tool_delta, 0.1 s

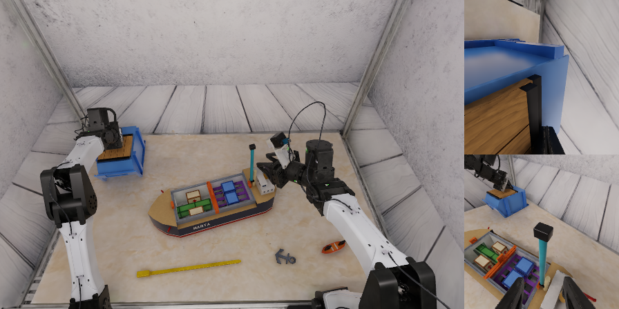R 96 605 506, -68 35 64, 68 -2 73, 43. L -463 737 761, -12 64 76, -10 -77 63, 0. Camera 865, 0 75 66, 100 1 0

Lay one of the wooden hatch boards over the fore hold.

R500500500500500500499 L502489491504501500500
